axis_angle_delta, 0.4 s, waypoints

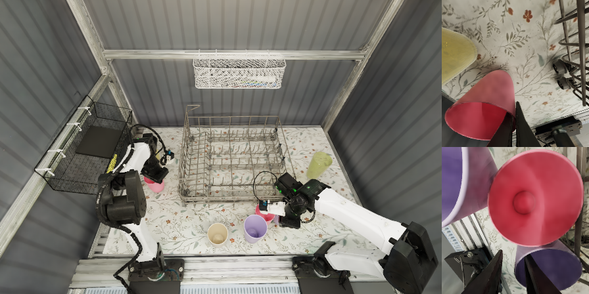R 146 -176 96, -3 14 -99, 96 -26 -6, 34. L 334 337 94, -3 -4 -100, -50 -86 5, 4. Camera -118 68 884, 63 -1 -77, -2 -100 0

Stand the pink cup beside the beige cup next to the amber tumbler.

right gripper: 3.4
left position: 0.6 0.2 -0.2; rotation: 0.76 -0.65 -0.01 1.1; gripper: 0.0
